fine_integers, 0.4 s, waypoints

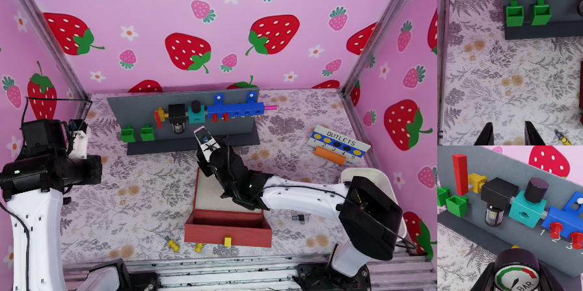R 354 49 206, 89 35 -29, 42 -87 25, 41. L 251 342 262, 50 0 -87, -1 -100 -1, 29. Camera -90 42 874, 55 -4 -84, -5 -100 1
35385,4862,20598,-23429,-7688,-18344,4129,25127,34237,26246,-30296,193,-8101,2884

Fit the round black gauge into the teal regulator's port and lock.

37267,6424,19444,-24050,-10646,-25228,0,25127,34236,26246,-30296,193,-8101,2998
